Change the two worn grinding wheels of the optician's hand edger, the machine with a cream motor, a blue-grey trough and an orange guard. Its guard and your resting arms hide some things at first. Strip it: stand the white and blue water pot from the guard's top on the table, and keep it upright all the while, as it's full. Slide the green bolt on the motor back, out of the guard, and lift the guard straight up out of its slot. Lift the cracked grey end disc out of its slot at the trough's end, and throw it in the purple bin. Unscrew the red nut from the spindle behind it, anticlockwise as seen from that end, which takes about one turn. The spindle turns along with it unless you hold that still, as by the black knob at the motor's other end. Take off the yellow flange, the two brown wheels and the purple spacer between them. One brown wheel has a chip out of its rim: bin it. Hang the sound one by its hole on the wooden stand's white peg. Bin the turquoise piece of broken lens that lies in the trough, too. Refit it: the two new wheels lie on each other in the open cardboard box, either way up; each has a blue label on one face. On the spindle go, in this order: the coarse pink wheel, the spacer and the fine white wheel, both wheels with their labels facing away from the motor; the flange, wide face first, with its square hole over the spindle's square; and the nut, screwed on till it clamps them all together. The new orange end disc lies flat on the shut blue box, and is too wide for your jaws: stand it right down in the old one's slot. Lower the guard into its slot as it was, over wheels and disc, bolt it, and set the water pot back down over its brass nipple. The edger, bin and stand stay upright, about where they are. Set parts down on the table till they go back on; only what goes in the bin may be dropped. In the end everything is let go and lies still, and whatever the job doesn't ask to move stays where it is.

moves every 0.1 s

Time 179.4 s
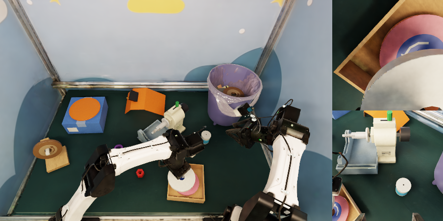C550 R565648358442557558571500570042 L514695335506600505565500424048

L461488503
L458492503
L461492505501502497490
L464494506502503494490
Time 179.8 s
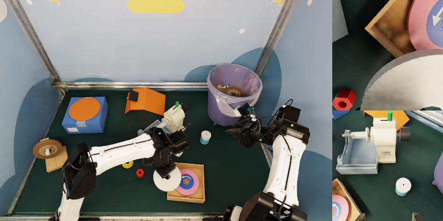C550 R565648358442557558571500570042 L500693335503600504565501424048

L464497505502503494490
L465498504501503494490
L466499503501503494490
L467500503501503494490
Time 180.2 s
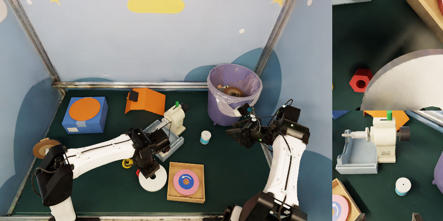C550 R565648358442557558571500570042 L483693334506600504564499423048

L466499501501504495490
L466497500501504495490
L466497499501504495490
L464498497501504497490
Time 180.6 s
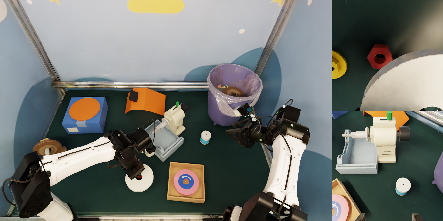C550 R565648358442557558571500570042 L469693334509599505563498423048

L463500496500504498490
L464501495500504498490
L464507495499504499490
L464512494499504500490
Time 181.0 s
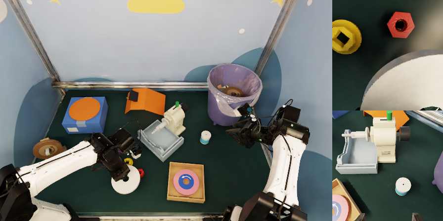C550 R565648358442557558571500570042 L456694332510599506563498422048

L466516494499505501490
L470523496499505502490
L475526498500505502490
L479526500500504502490
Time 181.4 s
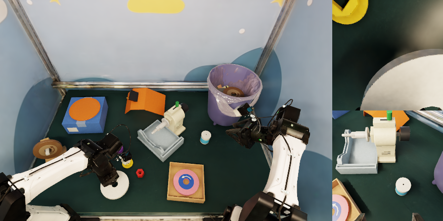C550 R565648358442557558571500570042 L445701329506600503561499421048

L485519503501504501490
L491516506502503500490
L495516507502502500490
L497516505
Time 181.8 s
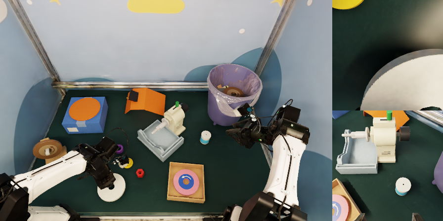C550 R565648358442557558571500570042 L441707329506600504559500420048

L499515505
L500514504
L500513504
L499512504
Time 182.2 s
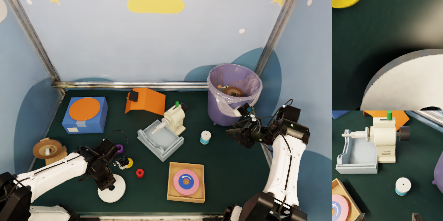C550 R565648358442557558571500570042 L441710329506600505559500419048

L499511503
L499511502
L499511502
L499512501
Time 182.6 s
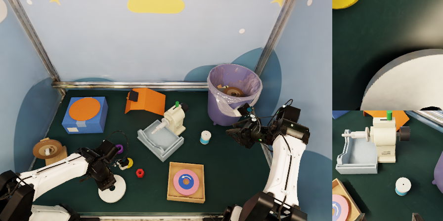C550 R565648358442557558571500570042 L441712329506600505559501419048

L499510501
L499508501
L499505501
L499505501
